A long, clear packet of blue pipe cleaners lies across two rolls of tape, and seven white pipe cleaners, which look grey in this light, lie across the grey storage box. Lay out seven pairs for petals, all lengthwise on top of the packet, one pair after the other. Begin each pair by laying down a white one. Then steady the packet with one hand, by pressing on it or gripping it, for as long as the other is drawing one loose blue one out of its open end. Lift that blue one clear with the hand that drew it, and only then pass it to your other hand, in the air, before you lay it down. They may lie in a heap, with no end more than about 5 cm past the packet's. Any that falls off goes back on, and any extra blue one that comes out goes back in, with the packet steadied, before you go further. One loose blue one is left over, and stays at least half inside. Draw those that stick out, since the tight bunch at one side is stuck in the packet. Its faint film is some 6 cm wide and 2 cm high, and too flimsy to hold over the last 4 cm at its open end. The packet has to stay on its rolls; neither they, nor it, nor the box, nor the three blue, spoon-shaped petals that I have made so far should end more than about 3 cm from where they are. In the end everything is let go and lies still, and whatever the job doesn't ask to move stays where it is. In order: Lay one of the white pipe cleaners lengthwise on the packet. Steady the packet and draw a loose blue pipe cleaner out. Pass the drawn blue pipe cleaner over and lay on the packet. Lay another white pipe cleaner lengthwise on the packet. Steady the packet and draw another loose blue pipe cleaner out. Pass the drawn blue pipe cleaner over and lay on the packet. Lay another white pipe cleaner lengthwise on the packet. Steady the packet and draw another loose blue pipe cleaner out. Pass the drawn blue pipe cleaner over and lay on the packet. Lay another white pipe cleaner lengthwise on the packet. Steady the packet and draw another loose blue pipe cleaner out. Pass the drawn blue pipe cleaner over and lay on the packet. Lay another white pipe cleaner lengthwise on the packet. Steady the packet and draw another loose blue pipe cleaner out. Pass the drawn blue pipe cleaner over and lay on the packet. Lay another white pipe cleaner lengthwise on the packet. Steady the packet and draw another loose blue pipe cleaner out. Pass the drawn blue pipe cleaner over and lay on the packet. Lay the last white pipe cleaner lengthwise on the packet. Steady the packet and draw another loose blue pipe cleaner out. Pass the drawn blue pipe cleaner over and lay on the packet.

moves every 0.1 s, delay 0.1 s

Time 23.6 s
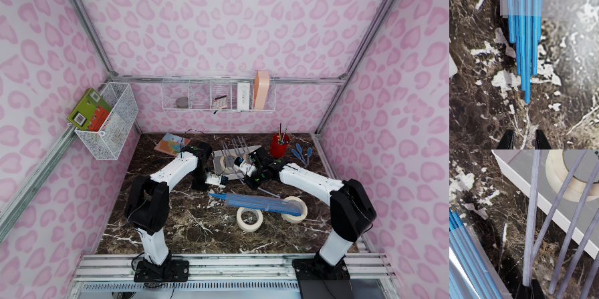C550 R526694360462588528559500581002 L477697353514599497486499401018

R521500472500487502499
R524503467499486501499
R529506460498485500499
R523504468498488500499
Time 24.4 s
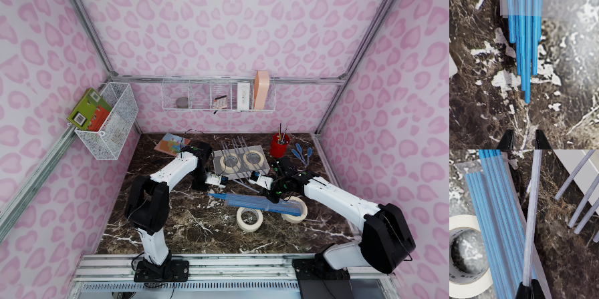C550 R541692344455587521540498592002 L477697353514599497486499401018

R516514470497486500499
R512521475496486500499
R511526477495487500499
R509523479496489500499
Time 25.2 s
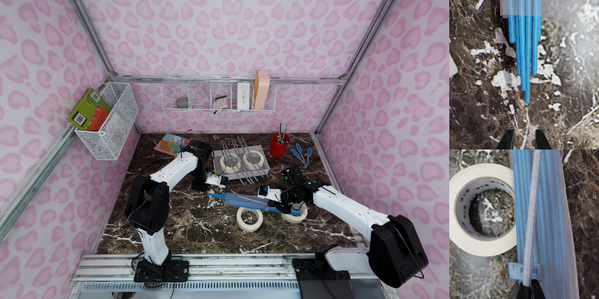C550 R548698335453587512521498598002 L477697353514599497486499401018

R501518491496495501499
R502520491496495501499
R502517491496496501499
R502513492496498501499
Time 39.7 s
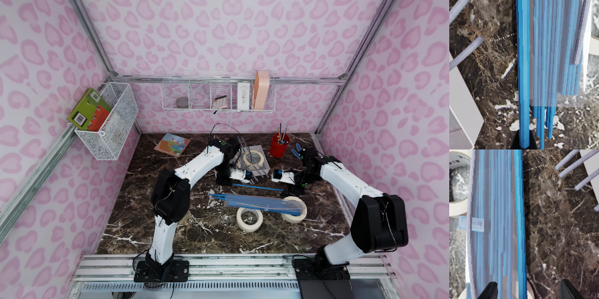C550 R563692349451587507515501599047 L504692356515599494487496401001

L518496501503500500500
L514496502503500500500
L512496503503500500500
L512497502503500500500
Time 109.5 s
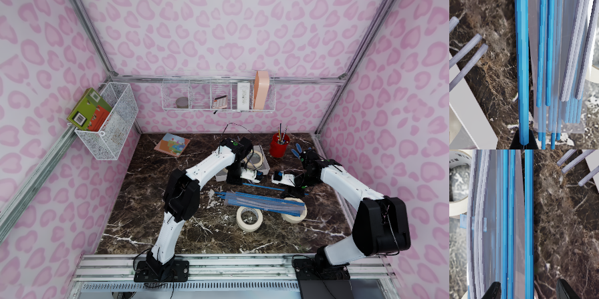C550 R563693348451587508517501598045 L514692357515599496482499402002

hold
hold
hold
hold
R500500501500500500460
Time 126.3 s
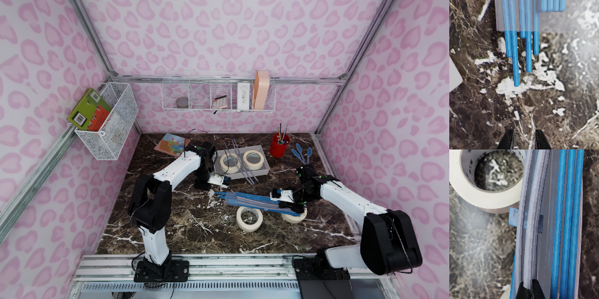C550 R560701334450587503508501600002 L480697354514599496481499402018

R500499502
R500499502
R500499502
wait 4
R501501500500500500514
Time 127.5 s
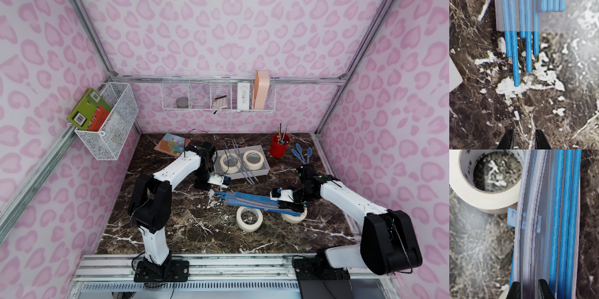C550 R560701334450587504508500600014 L480697354514599496481499402018

hold
R501498501500502500500 L502503500
R501495502500503500500 L505506501
R501494504500504500500 L507509501
R501495506499505500500 L507510502
R502497507499506500540 L509511502
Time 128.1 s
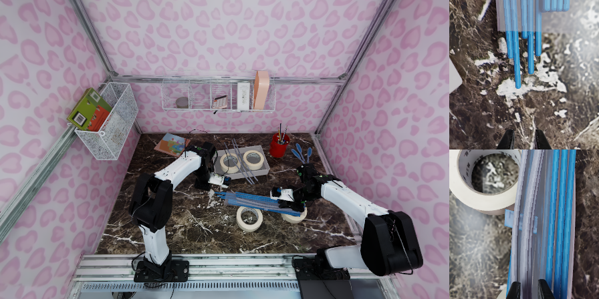C550 R560700335450587505509499600014 L481698355514599496481499402018

R503499507498506499540 L510511501
R503501508498506499540 L510512500
R503502509499506499536 L510511500
R503508506498505499526 L509512500
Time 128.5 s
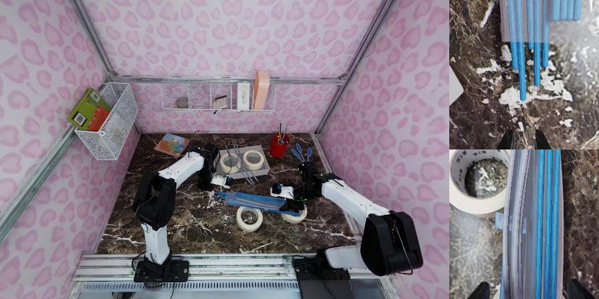C550 R560698338450586508514499599080 L483701356515599497481499402018

R503512504498504499509 L508513499
R503516503498503499500 L506515499
R502519501498502499500 L505515498
R502522498498502499500 L504517497
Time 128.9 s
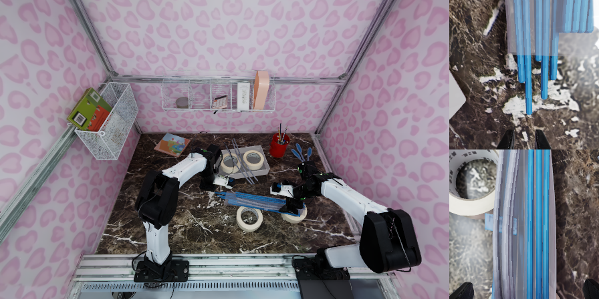C550 R561699339450586509516498599089 L485703356515599497481500402018

R502522497497502499500 L504517496
R502518497498502499500 L503514496
R502516498498502499500 L502512496
R502516497498502499500 L502512496
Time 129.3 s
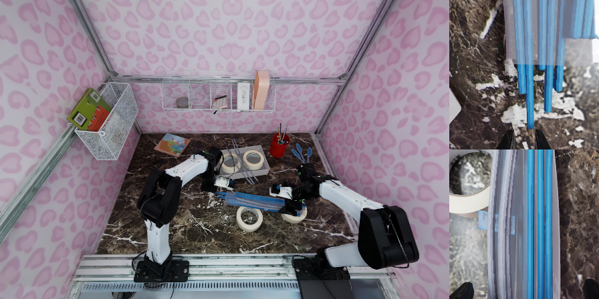C550 R561703339450586509516499599089 L486707356515599497481500402018

R502517497497502498500 L501513495
R502515496497501498500 L501514495
R502513496497501498500 L501514495
R502511496497501499500 L501511495
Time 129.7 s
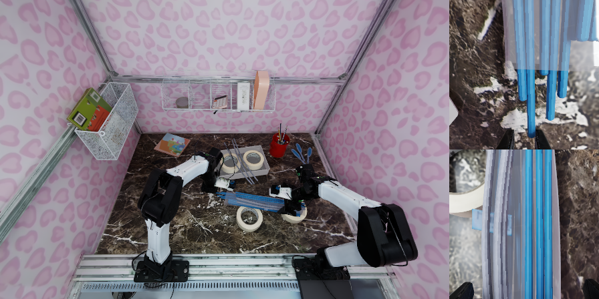C550 R561705340450586510517498599089 L487709356515599497482500402018

R502511495497501499500 L501508495
R502511494497501499500 L501507495
R502510494497501499500 L500506495
R502508495497501499468 L500506495
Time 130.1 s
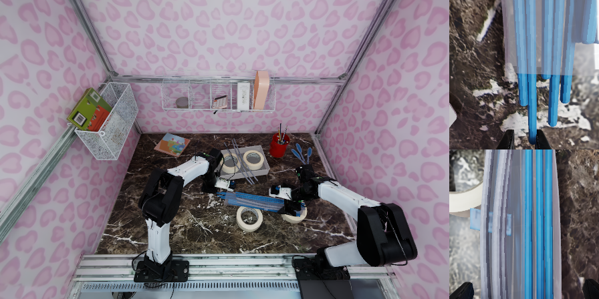C550 R561706339450586509517499599089 L487710357515599498482501402018

R502505498498501499468 L500506495
R501502499499501499483 L500505495
R501502499499501499494 L499504497
R501502499499501499494 L499502499
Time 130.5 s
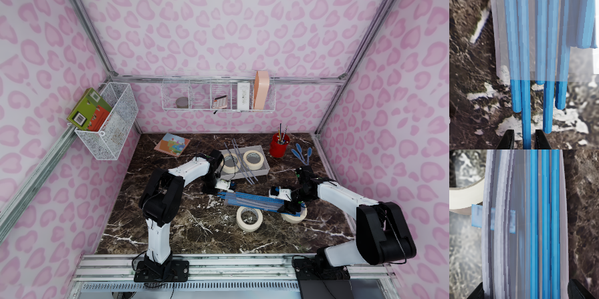C550 R561707339450586508517500599063 L487711355515599497482499402018

R501502499499501499494
R501502499500500499504
R501502499
R501502499
R501501499
R501501499
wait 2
L500499500500500500482
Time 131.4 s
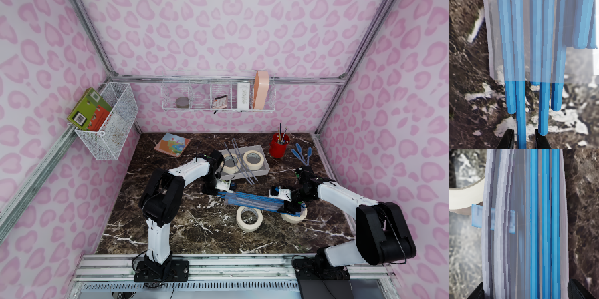C550 R561707339450586509517500598063 L487711355514599497482499402018

L500500500500500500482
L500500500500500500495
hold
hold
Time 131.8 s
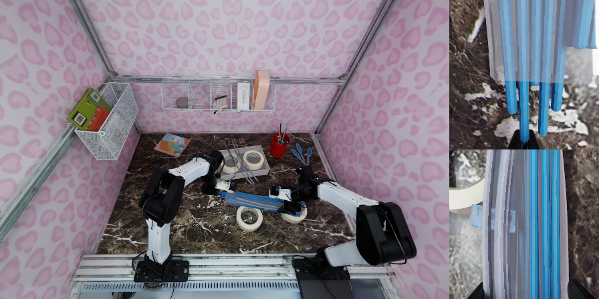C550 R561707339450586509517500598063 L487711355514599497482499402004

hold
L499496498499501500497
L499493496498502499497
L491493496495502500497
L483493497493503500497
L472493500491504501497
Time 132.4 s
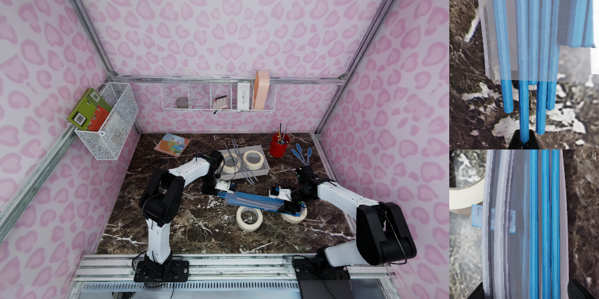C550 R561707339450586509517500598063 L486711355514599495482498402004

L461494501490505500497
L471495499492505500497
L471495499493505499497
L469495500493505499497
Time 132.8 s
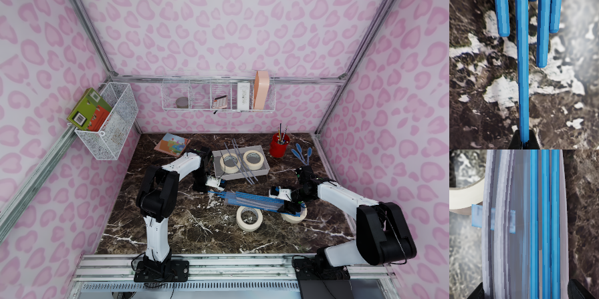C550 R561707339450586509517500598063 L475710357512599488482490402003

L470495501493505499497
L463495499492505499497
L461494500492505500497
L466494499493505500497
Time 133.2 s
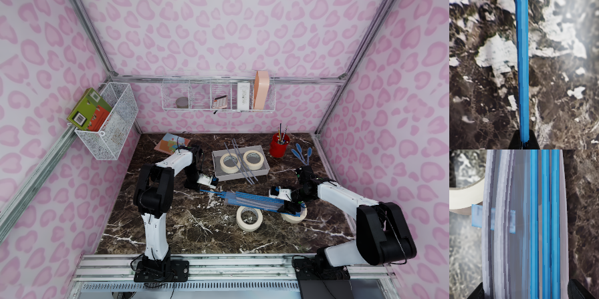C550 R561707339450586509517500598063 L465711358512598483482485403003

L464494501493504500497
L462494502492504500497
L465494502493504500497
L462495502494503500497
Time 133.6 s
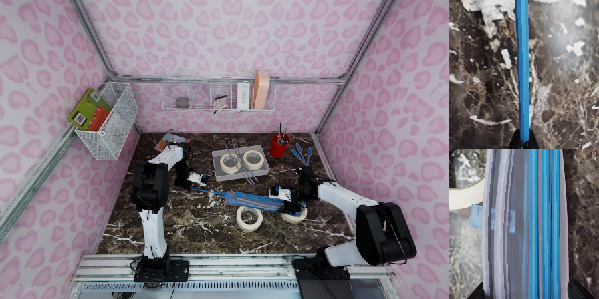C550 R561707339450586509517500598063 L453710361511597478481480404003

L460495500495504500497
L465495501496504500497
L462495502496504500497
L461494502497504499497
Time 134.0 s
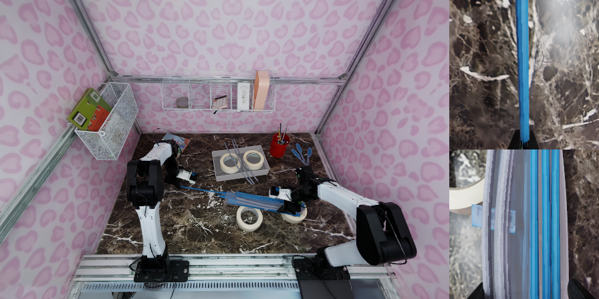C550 R561707339450586509517500598063 L440710363511596475482478404003

L465494500497504499497
L462495499497503499497
L461495499496503499497
L467495500496503499497
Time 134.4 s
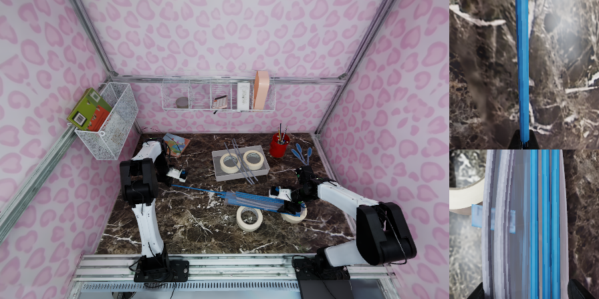C550 R561707339450586509517500598063 L427710366511596475482478404003

L469493499497502498497
L473491498497501498497
L485479498501501497497
L494469497504500497497
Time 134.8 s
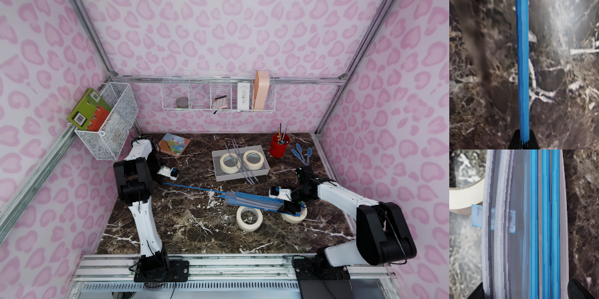C550 R561707339450586509517500598063 L419710368511596476483478404003

L506460500507501497497
L514449506510501497497
L523444513513501496497
L530446517513501496497
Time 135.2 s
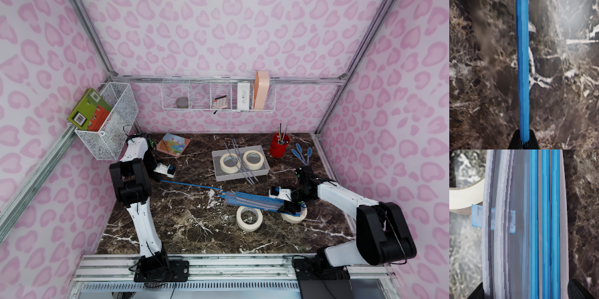C550 R561707339450586509517500598063 L418701370512598483483486403003

L527461510509501496497
L519473502505500496497
L509482496502498497497
L505483495502498497497
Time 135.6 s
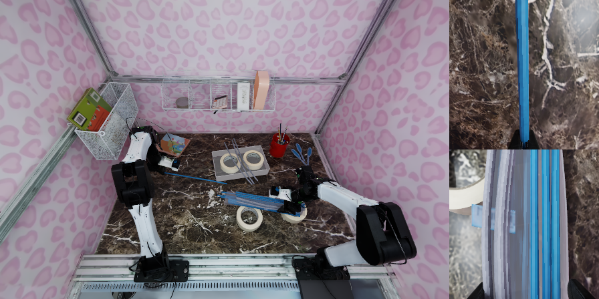C550 R561707339450586509517500598063 L424696374513599489481492402003

L504483496502498497497
L504483496502499497497
L504485496
L502489498
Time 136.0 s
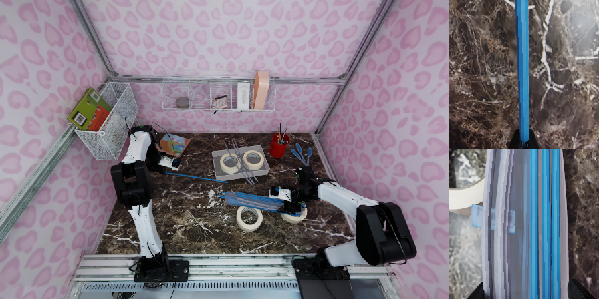C550 R561707339450586509517500598063 L425693373514598490481493402003

L500495499
hold
L499501502
L498501502
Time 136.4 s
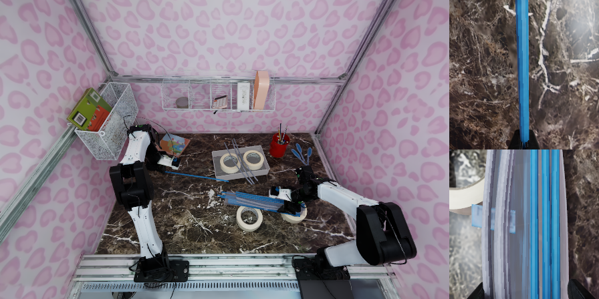C550 R561707339450586509517500598063 L426691373516598491481494402003

L498501502
L499501501
hold
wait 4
R500501500499500500527
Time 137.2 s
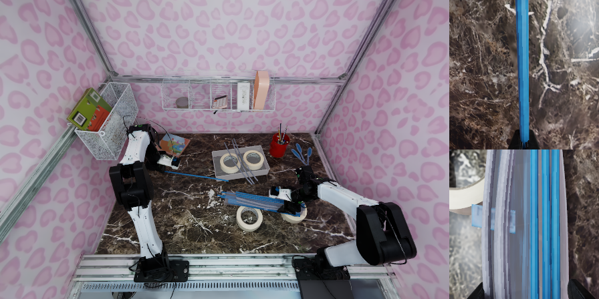C550 R561707339450586509517500598063 L426691373516598491482494402003

R500501500499500500527
R498498502500500502516
R494493509504500505500
R493492511505500505500
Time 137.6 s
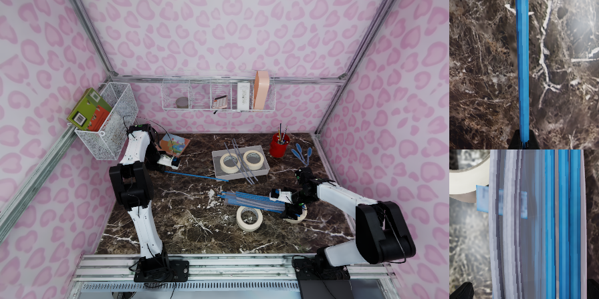C550 R563710336455589505518504598089 L426691373516598491482494402003

R493492511505500505500
R493485510504500505500 L506501501501499501497
R494479508504500504500 L513502501502498501497
R496468506503500503500 L526502499502497500497
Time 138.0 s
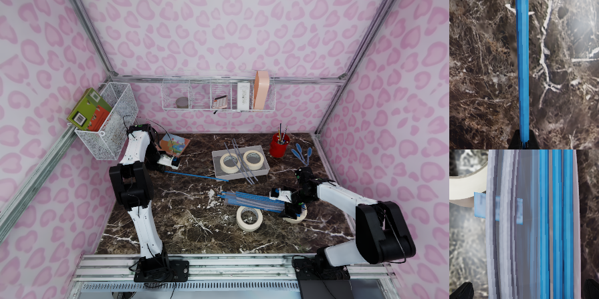C550 R562708338453588507518502598089 L426692373515598492483495402003

R497459504 L537500495502497500497
R499461505 L546495494503497500497
R501468506 L548493493504496500497
R502476506 L547494493504495499497
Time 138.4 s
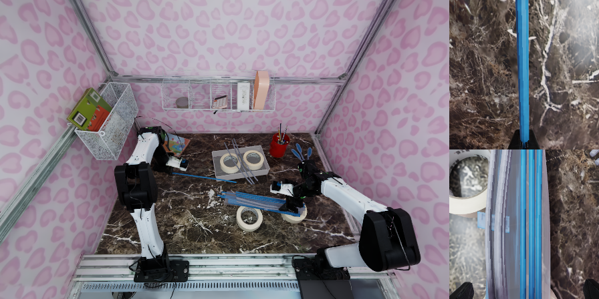C550 R561698341451587511518498598089 L436693371515599492482494402003

R502485502497500500500 L532497495503495499497
R502491507497499500500 L532498495503496499497
R504495513497499500500 L535498494502496499497
R505494521 L542498491502497499497
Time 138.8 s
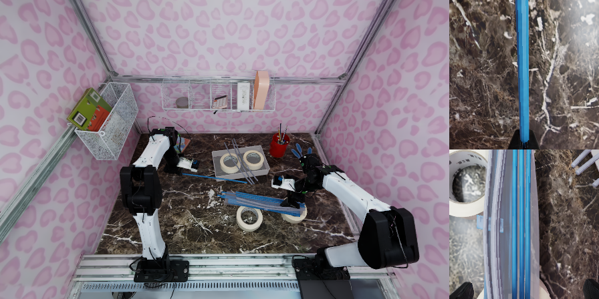C550 R562693344452587510518499598089 L448692370515599494484496401003

R504495516 L535496493502498499497
R501496507 L534497493502497499497
R499497500 L535497493502496499497
R499497500 L541498490502496499498
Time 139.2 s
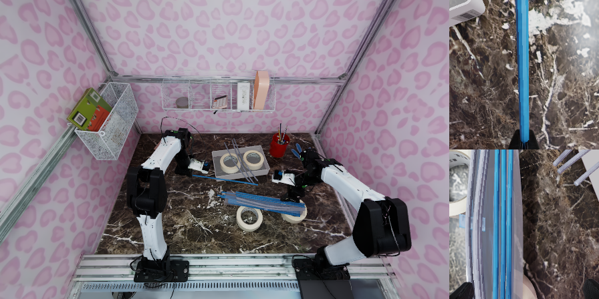C550 R563692349452587509519500598089 L459692368514599494484497401003

R499497500 L533497492502497499498
R499497501 L533497491502497499498
R499497501 L534496492502497499498
L541497490502497499498
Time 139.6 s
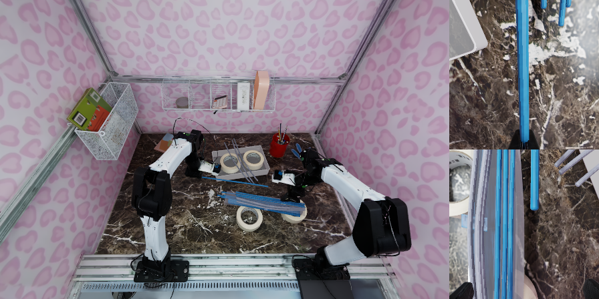C550 R563692348452587508518500598089 L471692365514599495484497401003

L532497492
L533497493502497499498
L534497495501497499498
L541497494501497500498
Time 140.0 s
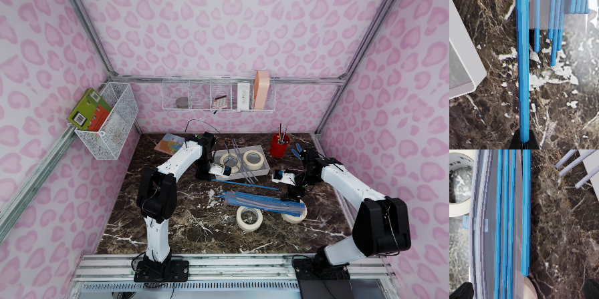C550 R563692348451587508518501598089 L482692362514599494484497401003

L548498493
L547505490
L541508489498497502498
L527508493498496502498
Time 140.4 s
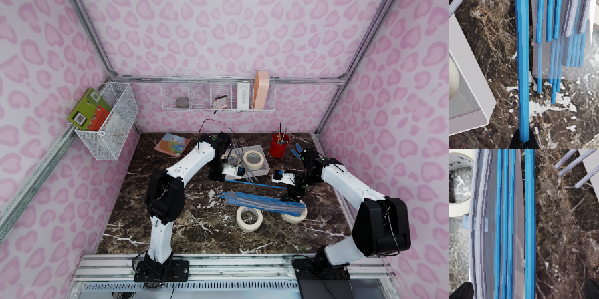C550 R563692348451587508518501598089 L497690360516599497483500401003

R500500500500500500460 L522506495499497502498
R500500500500500500460 L520505497499498502498
R500500500500500500474 L521506498500500502498
R500500500500500500494 L520507496
